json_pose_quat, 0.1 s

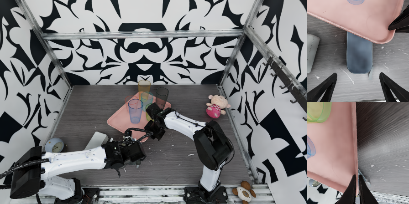R 280 -35 75, 4 38 -92, -53 -77 -34, 4. L 175 66 95, 49 -3 -87, -10 -99 -2, 89. Camera -124 -57 883, 62 0 -78, -1 -100 0
{"right": {"position": [0.280, -0.035, 0.075], "rotation": [0.192, -0.941, 0.276, 0.034], "gripper": 0.004}, "left": {"position": [0.175, 0.066, 0.095], "rotation": [0.003, 0.966, -0.053, 0.254], "gripper": 0.089}}

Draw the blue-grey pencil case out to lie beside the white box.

{"right": {"rotation": [0.193, -0.941, 0.277, 0.035], "gripper": 0.000}, "left": {"position": [0.180, 0.064, 0.083], "rotation": [0.006, 0.966, -0.053, 0.253], "gripper": 0.090}}
